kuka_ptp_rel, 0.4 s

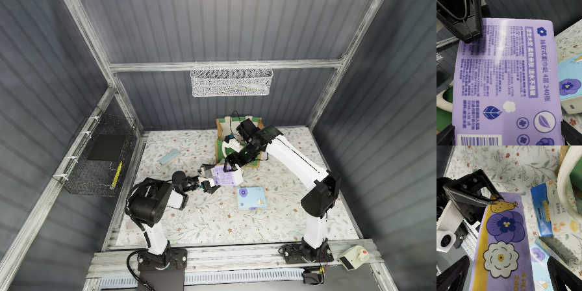R joints 34 112 114 -74 -25 2, 317 -6 229, -1 51 -86, 58 -70 -42, 90. L joints -18 106 28 80 56 39, 314 59 160, 28 -96 2, -72 -23 -65, 86. Camera -101 66 903, 62 -1 -78, -4 -100 -1

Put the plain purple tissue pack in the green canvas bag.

R: PTP_REL {A1 0.74, A2 -0.18, A3 -3.05, A4 3.52, A5 -0.04, A6 0.57}
R: GRIP(90.2)
L: PTP_REL {A1 -0.02, A2 0.05, A3 -0.19, A4 -0.05, A5 0.10, A6 -0.06}
L: GRIP(44.8)
